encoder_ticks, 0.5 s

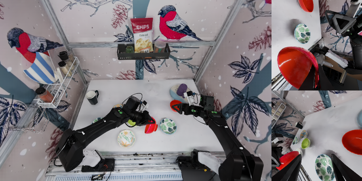R joints -7 63 46 -29 -46 6, 296 -216 209, 55 68 -49, 36 -72 -60, 71. L joints -44 80 59 -21 42 -53, 187 -38 220, -8 -86 -51, -15 -49 86, 5. Camera -120 65 881, 65 -1 -76, -2 -100 -1
1967,2768,2572,1722,1519,2111,71,1546,2964,2724,1810,2523,1443,5

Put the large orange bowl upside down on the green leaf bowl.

2026,2578,2419,1861,1346,2243,70,1621,2986,2660,2130,2704,1265,0
